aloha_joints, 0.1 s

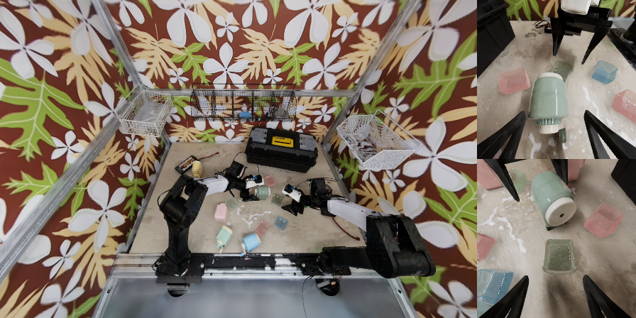R joints 1 82 32 -14 -38 -51, 270 -187 46, 29 63 -72, 89 -45 -3, 77. L joints -32 115 67 -6 46 43, 317 -38 66, -6 -82 -57, -100 5 3, 85. Camera -44 63 795, 63 0 -78, 0 -100 0
[-0.566, 2.000, 1.170, -0.110, 0.801, 0.757, 0.90, 0.026, 1.439, 0.563, -0.244, -0.671, -0.884, 0.82]

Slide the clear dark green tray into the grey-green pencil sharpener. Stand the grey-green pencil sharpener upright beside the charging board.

[-0.584, 2.032, 1.172, -0.033, 0.762, 0.709, 0.91, 0.060, 1.485, 0.526, -0.099, -0.630, -0.810, 0.82]
